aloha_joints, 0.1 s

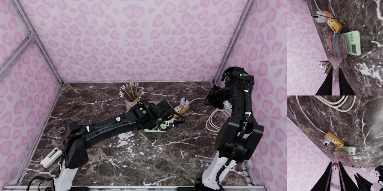R joints -21 104 103 -76 -24 87, 382 -374 219, 33 32 -89, -93 30 -23, 16. L joints -63 121 113 -52 -32 54, 321 -107 194, 66 -12 -74, -71 24 -66, 16. Camera -132 -66 886, 64 2 -76, 1 -100 -2
[-1.092, 2.110, 1.970, -0.907, -0.564, 0.944, 0.17, -0.370, 1.821, 1.799, -1.332, -0.419, 1.513, 0.17]

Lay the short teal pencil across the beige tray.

[-1.097, 2.114, 1.951, -0.923, -0.585, 0.936, 0.16, -0.370, 1.821, 1.799, -1.332, -0.419, 1.513, 0.17]
